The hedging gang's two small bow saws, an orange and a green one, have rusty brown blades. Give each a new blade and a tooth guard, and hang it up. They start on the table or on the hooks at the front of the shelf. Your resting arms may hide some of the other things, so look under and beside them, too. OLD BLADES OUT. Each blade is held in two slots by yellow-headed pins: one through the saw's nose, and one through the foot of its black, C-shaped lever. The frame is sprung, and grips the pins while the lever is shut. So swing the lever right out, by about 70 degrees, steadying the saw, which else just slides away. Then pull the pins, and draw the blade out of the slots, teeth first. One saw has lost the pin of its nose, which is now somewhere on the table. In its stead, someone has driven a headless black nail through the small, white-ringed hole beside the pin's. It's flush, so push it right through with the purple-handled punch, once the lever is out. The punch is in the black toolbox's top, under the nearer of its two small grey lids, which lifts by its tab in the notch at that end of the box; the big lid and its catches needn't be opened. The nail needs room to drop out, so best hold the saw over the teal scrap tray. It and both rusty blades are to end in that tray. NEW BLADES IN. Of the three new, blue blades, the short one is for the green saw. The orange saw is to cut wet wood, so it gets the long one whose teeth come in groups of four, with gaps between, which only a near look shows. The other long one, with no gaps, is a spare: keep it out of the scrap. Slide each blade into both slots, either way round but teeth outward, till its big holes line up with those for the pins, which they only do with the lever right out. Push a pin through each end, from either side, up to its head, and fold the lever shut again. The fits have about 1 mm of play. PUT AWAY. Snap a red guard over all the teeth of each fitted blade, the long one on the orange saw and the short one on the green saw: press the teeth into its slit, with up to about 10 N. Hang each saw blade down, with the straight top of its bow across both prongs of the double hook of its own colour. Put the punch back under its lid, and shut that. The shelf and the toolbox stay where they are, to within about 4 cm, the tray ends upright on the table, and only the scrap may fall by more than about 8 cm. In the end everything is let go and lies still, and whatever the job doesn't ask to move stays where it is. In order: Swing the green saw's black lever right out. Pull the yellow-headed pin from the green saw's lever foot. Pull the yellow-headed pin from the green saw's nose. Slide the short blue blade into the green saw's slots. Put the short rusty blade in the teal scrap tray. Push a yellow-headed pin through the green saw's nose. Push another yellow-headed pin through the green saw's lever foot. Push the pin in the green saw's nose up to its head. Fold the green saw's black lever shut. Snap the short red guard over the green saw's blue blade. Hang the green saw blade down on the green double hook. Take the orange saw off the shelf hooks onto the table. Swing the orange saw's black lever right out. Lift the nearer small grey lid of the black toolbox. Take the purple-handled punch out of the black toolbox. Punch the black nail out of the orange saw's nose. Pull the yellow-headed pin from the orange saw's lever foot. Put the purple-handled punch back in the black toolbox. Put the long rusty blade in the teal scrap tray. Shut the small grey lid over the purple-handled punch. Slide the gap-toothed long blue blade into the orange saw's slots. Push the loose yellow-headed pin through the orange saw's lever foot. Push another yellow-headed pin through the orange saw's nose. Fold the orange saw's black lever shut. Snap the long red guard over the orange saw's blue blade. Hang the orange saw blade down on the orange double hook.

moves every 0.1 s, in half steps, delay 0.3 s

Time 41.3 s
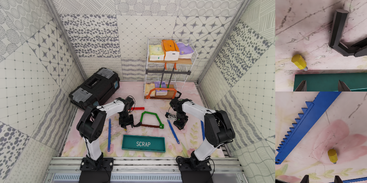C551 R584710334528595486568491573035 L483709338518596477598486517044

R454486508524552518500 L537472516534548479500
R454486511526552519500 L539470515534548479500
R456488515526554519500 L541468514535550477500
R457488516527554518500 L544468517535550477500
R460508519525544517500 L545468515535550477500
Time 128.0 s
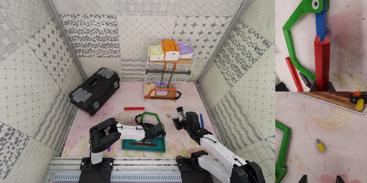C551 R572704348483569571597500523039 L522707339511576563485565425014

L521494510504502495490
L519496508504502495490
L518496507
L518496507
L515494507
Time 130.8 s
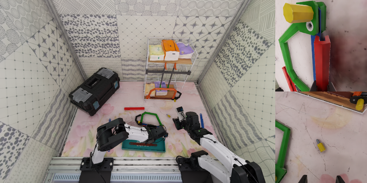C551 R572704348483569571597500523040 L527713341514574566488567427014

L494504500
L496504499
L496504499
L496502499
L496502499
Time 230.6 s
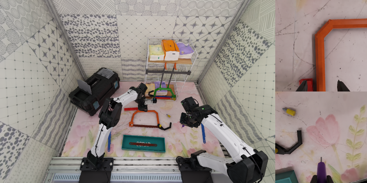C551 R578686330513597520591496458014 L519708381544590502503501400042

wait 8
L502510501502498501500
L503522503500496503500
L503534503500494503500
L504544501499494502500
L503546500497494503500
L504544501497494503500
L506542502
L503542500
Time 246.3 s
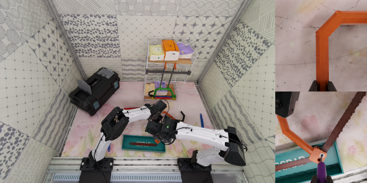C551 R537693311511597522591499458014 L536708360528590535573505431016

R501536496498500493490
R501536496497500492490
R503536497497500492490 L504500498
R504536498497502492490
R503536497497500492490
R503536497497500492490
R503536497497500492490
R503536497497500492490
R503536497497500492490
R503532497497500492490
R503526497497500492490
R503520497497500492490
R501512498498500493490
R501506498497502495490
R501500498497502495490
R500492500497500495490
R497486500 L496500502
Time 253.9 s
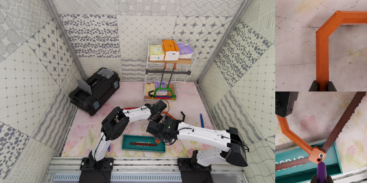C551 R538693311510597522591500458014 L536708360528590534572504431016

R498538499497500492490 L501496498
R500536500497500492490 L501496498
R500536500497500492490 L501496498
R498536499497500492490 L501496498
R498538499497500492490
R498536499497500492490 L501496498
R500536500497500492490 L501496498
R500536500497500492490
R498536499497500492490
R498536499497500492490
R498536499497500492490
R498536499497500492490
R498536499497500492490
R500538500497502492490
R500532500497502492490
R498528499497500492490
R498522499497500492490
R498514499497500492490
R498508499497502495490
R497500500497502495490
R497494500497500495490
R497488500497500495490
R497480497 L500496503
R494476495 L499494507
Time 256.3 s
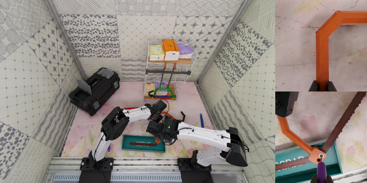C551 R538693311511597522591499458014 L536708360528590533572503431016

R494472489 L498496509
R492472485 L498496509
R493480486 L499496507
R496490489 L499496507
R498498493 L500496506
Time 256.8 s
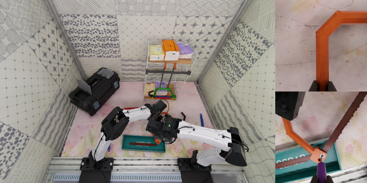C551 R537690311511597522591499458014 L536709359529590532572501430016

R497500495 L502496504
R494500495 L503496503
R494498495 L503498503
R495498496 L504498501
L504498501
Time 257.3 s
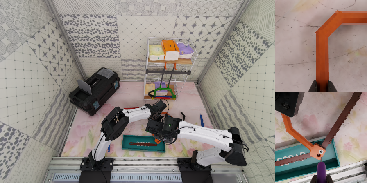C551 R537688310512597521591498458014 L536708359528590533572503431016

L504498501
L504498501
L503498503
L502498501
hold
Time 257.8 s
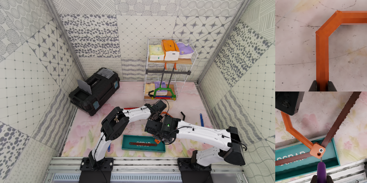C551 R537687309513597521591497458014 L536708360528590533572503431016

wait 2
R499506502
R500510503
R500514506
R502520507
R502522507
R505526507
R506528508
R506528508
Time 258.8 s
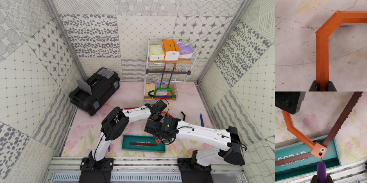C551 R536687310512597521591498458014 L536708360529590533572503431016

R506522508
R503516505
R505514504
R507514504
R507514504
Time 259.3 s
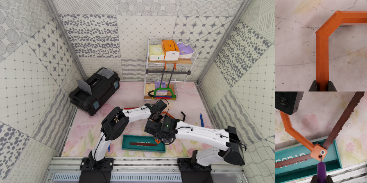C551 R536690310512597521591498458014 L536708360529590533572503431016

R506510502
R502506501
hold
hold
hold
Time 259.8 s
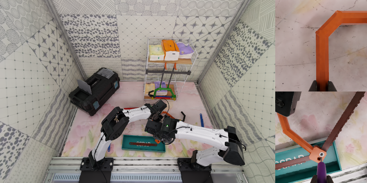C551 R537692311513597521591497458014 L536708360529590533572503431016

hold
hold
R502498501
R503500503
hold
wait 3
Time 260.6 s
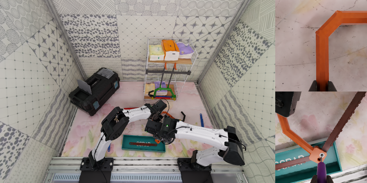C551 R537692311513597520591497458014 L536708360529590533572503431016

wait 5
R500502500
R500506500
R500510500
R500512500
R502514501
R503516500 L504500498
R503520500 L505500497
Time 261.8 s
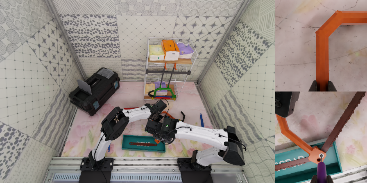C551 R537693311512597521591497458014 L536708360527590534572504431016

R503524500 L505500497
R503530500 L505500497
R503532500 L505500497
R503536500 L505500497
R504536498498500493490 L505500497
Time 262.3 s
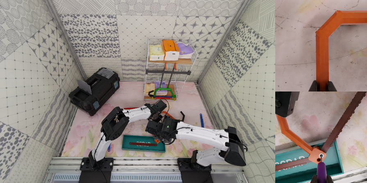C551 R537693311511597521591499458014 L535708360527590535572505431016

R503536500497502492490 L505500497
R503536500497502492490 L505502497
R503536500497502492490 L505500497
R503536500497502492490 L504500498
R503536500497502492490 L504500498
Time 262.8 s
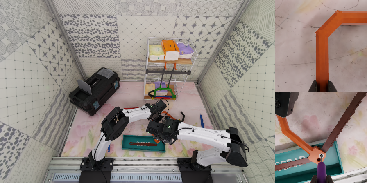C551 R537693311509597522591501458014 L535708360527590535572505431016

R503536500497502492490 L504500498
R503536500497502492490 L505500497
R503536500497502492490 L505500497
R503536500497502492490 L504500498
R503536500497502492490 L504500498
R503536500497502492490 L503500497
R503532500497502492490 L505500497
R503528500497502492490 L504500498
R503520500497502492490
R503514500497502492490
R501506498497502492490
R500500500497502492490
R499494502498502493490
R496488502 L495502503
R492482501 L492502503
R489478498 L490502505505500507490
R487474494 L487502510508500509490
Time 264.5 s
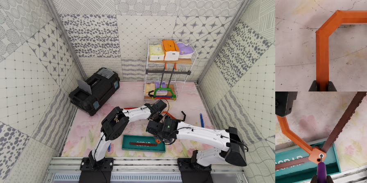C551 R538693311512597521591498458014 L537708360530590533573501431016

R489470491 L484502513511500509490
R491476489 L484502513511500509490
R494484492 L485502511508500509490
R500492494 L488502508506500508490
R498494496 L490502505505502507490
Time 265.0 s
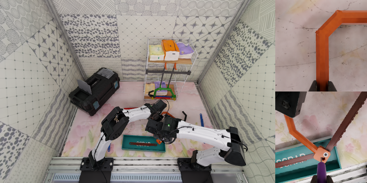C551 R537689311512597521591498458014 L537708359532590530573497431016

R497494497 L494502500
R494494498 L496504499
R496496499 L497504497
L496502499
L497504497
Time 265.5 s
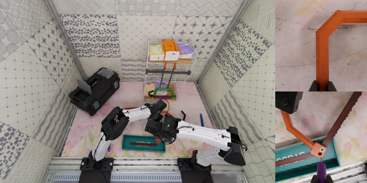C551 R537688310513597521591497458014 L536708360529589534573502431016

L497504497
L497502497
L496502499
L496502499
hold
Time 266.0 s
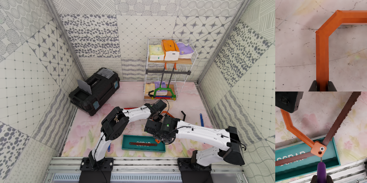C551 R536688310513597520590497457014 L536708360529589534572502431016

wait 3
R500502503
R500506506
R502510510
R504514511
R504516511
R506520511
R510524513
R509522511
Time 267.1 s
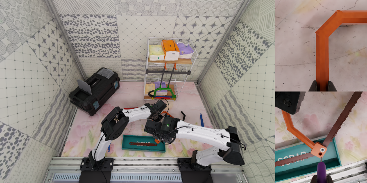C551 R536688310513597521590498457014 L536708360528590533572503431016

R508518509
R506514505
R507514504
R507514504
R509514502
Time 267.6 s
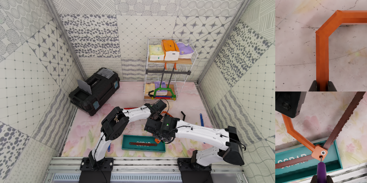C551 R536689311512597521591498458014 L536708360528590533572503431016

R507510504
R503506503
hold
hold
hold
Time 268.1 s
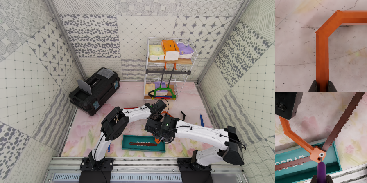C551 R537691312513597521590497458014 L536708360528590534572503431016

hold
R501502498
R503506500
R503508500
R503508500
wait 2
